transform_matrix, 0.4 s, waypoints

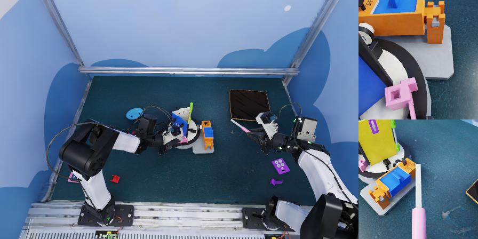R 286 -246 166, 58 65 -49, 74 -68 -3, 11. L 300 42 49, 20 -82 -53, -98 -18 -9, 10. Camera -123 27 847, 57 2 -82, 2 -100 0
right matrix: 0.347 0.737 0.580 0.286 0.340 -0.676 0.654 -0.246 0.874 -0.030 -0.485 0.166; gripper: 0.011
left matrix: 0.018 -0.980 0.200 0.300 -0.536 -0.179 -0.825 0.042 0.844 -0.092 -0.529 0.049; gripper: 0.010

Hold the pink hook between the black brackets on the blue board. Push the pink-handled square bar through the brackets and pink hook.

right matrix: 0.349 0.736 0.580 0.286 0.340 -0.676 0.654 -0.246 0.873 -0.031 -0.486 0.166; gripper: 0.000
left matrix: 0.017 -0.979 0.202 0.299 -0.534 -0.179 -0.826 0.042 0.845 -0.094 -0.526 0.050; gripper: 0.000
